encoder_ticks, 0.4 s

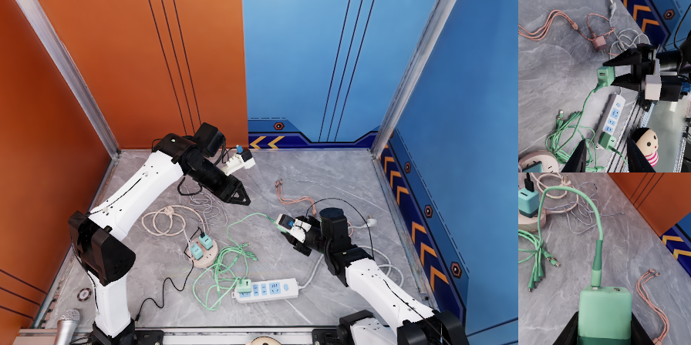R joints 16 63 26 2 -25 -43, 287 -150 137, 62 61 -50, 79 -47 40, 40. L joints -32 113 119 -76 39 8, 306 -16 260, -10 -67 -74, -70 -48 53, 38. Camera -124 -61 875, 65 0 -76, 0 -100 0
2229,2762,2343,2076,1763,1557,40,1680,3330,3400,1184,2488,2134,38

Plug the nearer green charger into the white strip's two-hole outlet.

2217,2810,2335,2203,1596,1373,28,1656,3323,3280,1382,2533,2029,38
